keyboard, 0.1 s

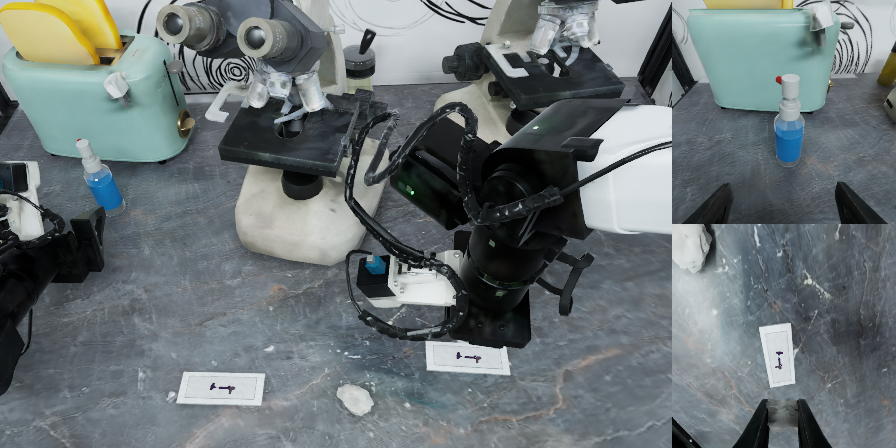R 128 463 275, 0 99 14, 16 -14 98, 23. L -341 477 440, 4 23 97, 100 -1 -3, 72. Camera 553, -1 75 66, 100 2 0

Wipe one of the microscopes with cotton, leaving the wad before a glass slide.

R> f5 s1 k1 x7 L> x1
